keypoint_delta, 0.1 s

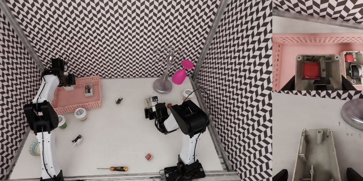R 105 843 569, -26 48 84, 96 1 29, 88. L -447 732 697, -12 82 56, 98 -1 22, 56. Camera 874, 0 76 65, 100 0 0

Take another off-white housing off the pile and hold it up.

R500500500538500512462500488 L500510503461500491541500509
